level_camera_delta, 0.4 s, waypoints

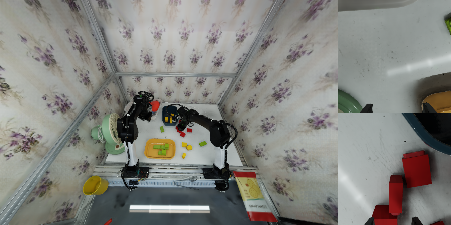R 117 779 496, -19 98 12, 56 1 83, 30. L -187 699 523, 1 100 -1, 96 -1 -28, 43. Camera 854, 1 75 66, 100 -2 0

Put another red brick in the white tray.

R505494498502504500499 L500500500500500500499
